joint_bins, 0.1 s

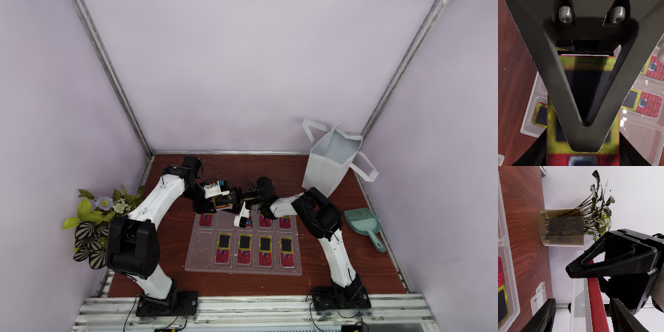R joints 38 129 70 61 -64 -87, 314 131 156, -20 98 1, 1 -1 100, 51. L joints -12 94 77 -62 26 64, 310 161 155, 7 -46 -88, -98 -19 2, 53. Camera -127 56 903, 65 -5 -76, -4 -100 3

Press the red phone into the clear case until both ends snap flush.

129 129 129 128 129 128 133 128 128 128 128 128 128 33
